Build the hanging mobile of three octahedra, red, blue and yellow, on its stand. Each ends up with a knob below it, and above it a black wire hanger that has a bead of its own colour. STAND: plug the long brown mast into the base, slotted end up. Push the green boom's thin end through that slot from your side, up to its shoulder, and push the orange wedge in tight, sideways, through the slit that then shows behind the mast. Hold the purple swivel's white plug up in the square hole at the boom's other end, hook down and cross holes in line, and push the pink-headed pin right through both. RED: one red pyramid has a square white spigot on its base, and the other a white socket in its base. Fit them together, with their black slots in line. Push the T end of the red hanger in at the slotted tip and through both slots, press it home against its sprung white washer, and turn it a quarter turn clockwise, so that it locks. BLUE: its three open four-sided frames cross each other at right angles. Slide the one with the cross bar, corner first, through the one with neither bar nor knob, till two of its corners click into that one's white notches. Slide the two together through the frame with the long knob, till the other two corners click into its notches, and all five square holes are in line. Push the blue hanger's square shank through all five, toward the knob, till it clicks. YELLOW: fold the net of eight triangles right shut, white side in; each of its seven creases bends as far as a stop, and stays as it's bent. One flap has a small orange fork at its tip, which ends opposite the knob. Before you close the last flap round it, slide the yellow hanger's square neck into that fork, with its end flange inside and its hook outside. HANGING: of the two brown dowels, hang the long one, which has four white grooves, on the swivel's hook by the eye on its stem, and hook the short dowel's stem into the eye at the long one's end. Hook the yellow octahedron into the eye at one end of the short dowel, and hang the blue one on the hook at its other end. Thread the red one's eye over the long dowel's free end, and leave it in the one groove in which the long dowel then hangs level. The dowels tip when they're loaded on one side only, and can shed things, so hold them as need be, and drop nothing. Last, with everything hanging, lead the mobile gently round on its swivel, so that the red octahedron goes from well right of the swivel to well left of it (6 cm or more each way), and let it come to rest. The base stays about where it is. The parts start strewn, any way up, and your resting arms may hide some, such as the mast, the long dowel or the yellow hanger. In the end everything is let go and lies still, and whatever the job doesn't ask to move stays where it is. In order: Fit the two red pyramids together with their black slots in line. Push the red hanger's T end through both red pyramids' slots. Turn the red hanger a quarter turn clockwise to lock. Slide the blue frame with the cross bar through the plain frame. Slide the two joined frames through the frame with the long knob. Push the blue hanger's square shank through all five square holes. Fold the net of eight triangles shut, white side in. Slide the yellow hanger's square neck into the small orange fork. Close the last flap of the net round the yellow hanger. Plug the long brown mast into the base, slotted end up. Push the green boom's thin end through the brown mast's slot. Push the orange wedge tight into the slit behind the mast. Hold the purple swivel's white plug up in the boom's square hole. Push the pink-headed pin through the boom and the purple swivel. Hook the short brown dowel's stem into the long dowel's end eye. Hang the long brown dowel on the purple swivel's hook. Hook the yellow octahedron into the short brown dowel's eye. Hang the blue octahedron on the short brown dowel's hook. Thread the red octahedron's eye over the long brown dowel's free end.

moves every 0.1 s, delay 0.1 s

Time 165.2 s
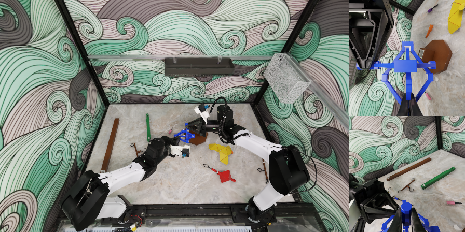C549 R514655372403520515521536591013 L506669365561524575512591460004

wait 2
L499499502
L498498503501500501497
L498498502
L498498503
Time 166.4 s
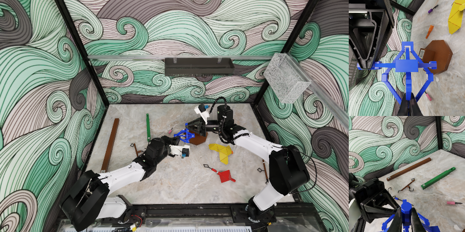C549 R514655372403520515521536591013 L506669365562524575512591460004

L500498501
hold
hold
hold
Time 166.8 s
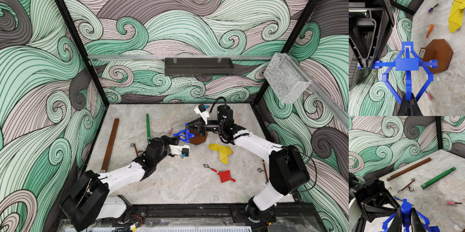C549 R514655372403520515521536591013 L506669365562524575512591461004

L500499501
L500499501500501499497
hold
hold
hold
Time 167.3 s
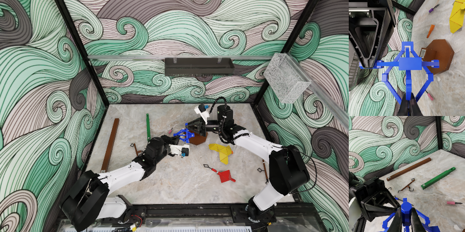C549 R514655372403520515521536591013 L506669366562524575512591461004

hold
hold
hold
hold
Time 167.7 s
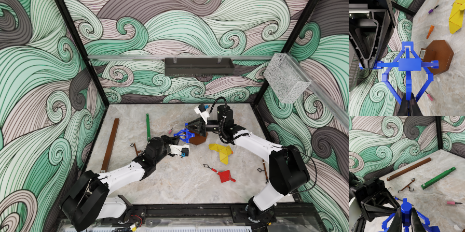C549 R514655372403520515521536591013 L506669365563524574512591461004

L502500500
L505500499
L506499499
L507499500
L508499500
L507500500
L506501501
L505501501
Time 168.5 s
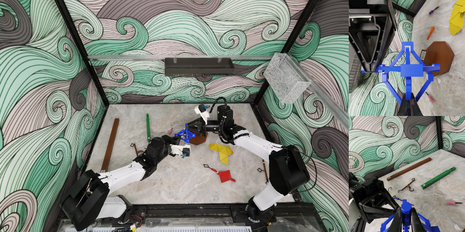C549 R514655372403520515521536591013 L507668365563523575512592462004

L504501501
L504501500
L504501500
L504501500
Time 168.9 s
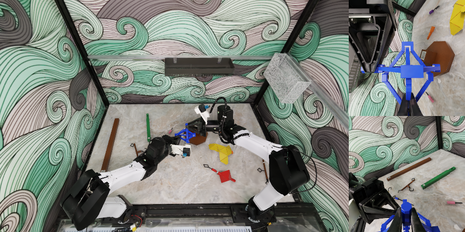C549 R514655372403520515521536591013 L507668365562523575512592462004

L503501500
L502500499
L502500499
L502500499
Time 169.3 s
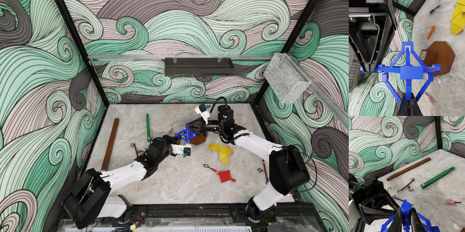C549 R514655373403520515522536591013 L508668366561523575513591461004

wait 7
L502500499
L503500499500502500497
L504500499
L505500498501503499497
L504500498501503499497
R499499499 L504499498501503499497
R499498498 L503499497501503499497
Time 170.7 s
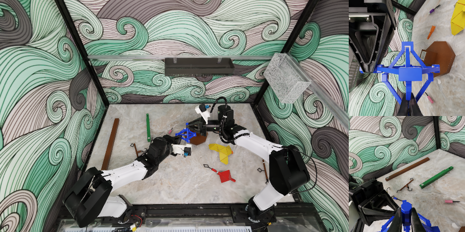C549 R515655373403520516523536591013 L508669366561523575513591461004

R498498498 L503499497501503499497
R499498498 L501498498
hold
L497500501
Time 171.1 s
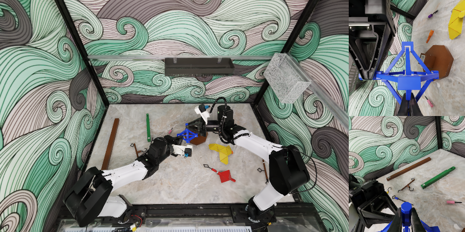C549 R514655372403520515521536591013 L510668365565523573512591461004

R501499502 L496501502
R501499502 L496501502
R501499502 L496501502
R501500502 L496501502
R501499502 L496501502
R501500502 L497501501
R501500502 L498501501
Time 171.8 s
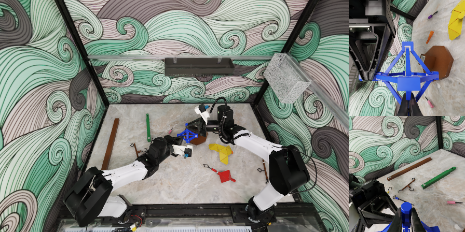C549 R514655372403520514521536591013 L510668365565522573512591461004

L500500500500497501497
L503499499500496501497
L502499500500496501497
L502499500499497501497
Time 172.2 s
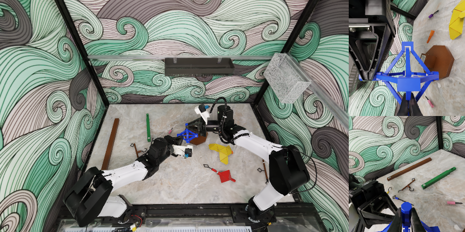C549 R514655372403519514520535591012 L510668365564522574513592462004

hold
hold
hold
hold
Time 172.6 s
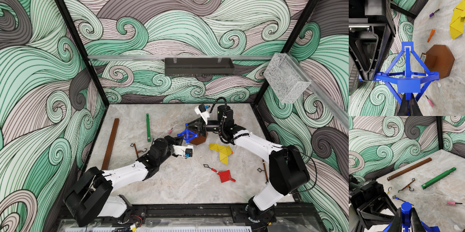C549 R514655372403519514520535591012 L510668365563522575513592462004

hold
hold
hold
hold
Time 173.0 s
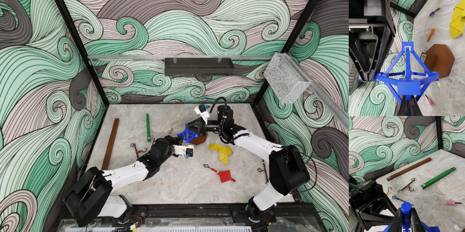C549 R514655372403520515521536591012 L511668365562523575513592462004

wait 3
L501499500
L502499500501500500497
L502499500
L502499500
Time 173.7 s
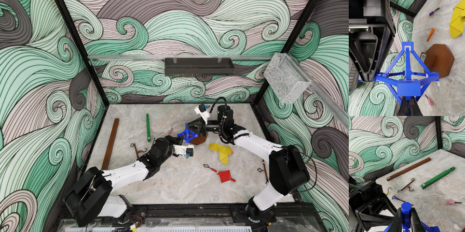C549 R514655372403520515521536591012 L511668365562523575512591462004

L502499500
L502499500
L502499500
hold
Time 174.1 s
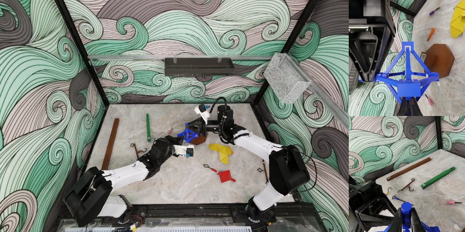C549 R514655372403520515521536591012 L511668365561523576513592462004

hold
hold
L501499500501501500529
L501498500501501500529
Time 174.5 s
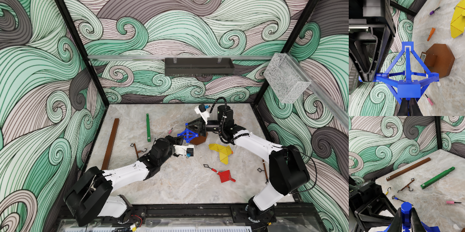C549 R514655373403520515522536591012 L511668365561523576513592462007

L500499500500501500521
L498503500
L498506500
L498506500
